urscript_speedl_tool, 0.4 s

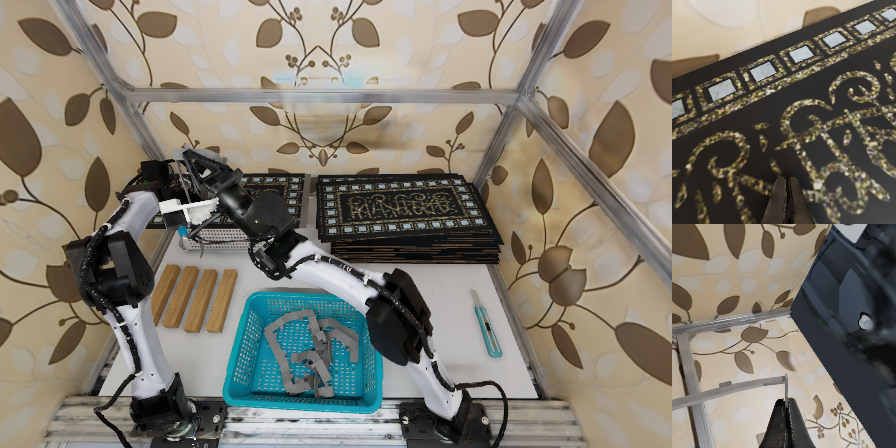R -264 309 411, -67 -57 47, 47 -82 -33, 1. L -412 643 637, 38 67 64, 87 -1 -50, 0. Camera 798, 0 77 64, 100 1 0

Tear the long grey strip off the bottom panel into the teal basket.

speedl(in_tool([0.000, 0.000, 0.000, 0.00, 0.00, 0.00]), a=5) # right
rq_move(255) # right
speedl(in_tool([0.000, 0.000, 0.000, 0.00, 0.00, 0.00]), a=5) # left
rq_move(255) # left
